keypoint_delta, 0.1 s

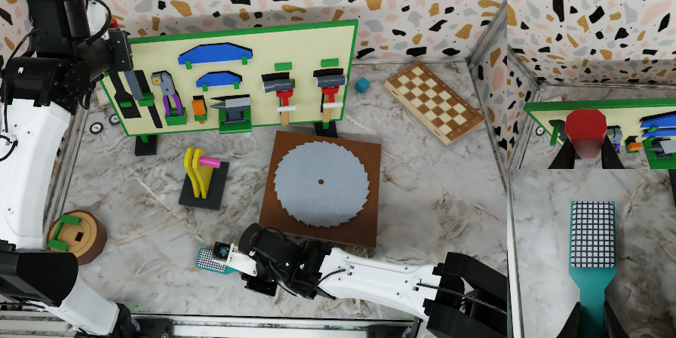R -67 808 157, -55 82 13, 23 0 97, 22. L -288 495 512, -2 55 83, 100 1 2, 24. Camera 860, -5 90 44, 100 6 0

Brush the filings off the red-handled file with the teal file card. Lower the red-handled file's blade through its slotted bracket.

R500500496508503517497504475 L500500505472497502519498502
